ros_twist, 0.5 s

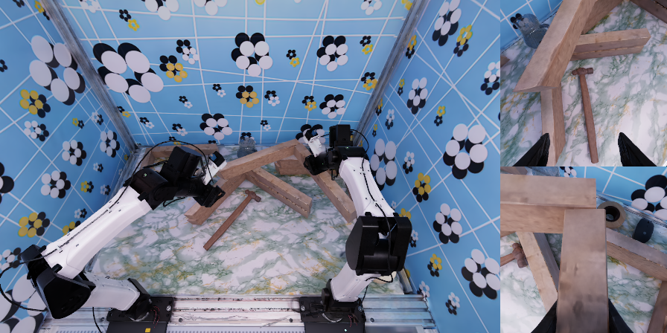R 438 -270 226, 57 27 -78, 45 -89 2, 35. L 297 65 273, 47 -45 -76, -70 -71 -2, 66. Camera -118 -59 882, 64 1 -77, 1 -100 -1

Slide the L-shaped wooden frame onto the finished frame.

right_twist: {linear: {x: 0.003, y: 0.143, z: 0.002}, angular: {x: 0.00, y: -0.01, z: 0.24}}
right_gripper: {position: 0.000}
left_twist: {linear: {x: 0.063, y: 0.028, z: 0.080}, angular: {x: -0.05, y: -0.05, z: 0.00}}
left_gripper: {position: 0.066}
